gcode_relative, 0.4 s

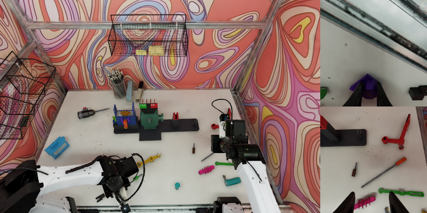R 257 -309 184, 62 -1 -79, -1 -100 0, 50. L 107 124 20, 1 0 -100, -47 88 0, 20. Camera -129 -56 880, 64 0 -77, -1 -100 0

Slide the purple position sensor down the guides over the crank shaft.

T1 G91 G1 X0.0 Y0.0 Z0.0 A0.0 B0.0 C0.0 S50.3
T2 G91 G1 X5.9 Y3.1 Z34.6 A0.7 B0.3 C8.0 S7.9
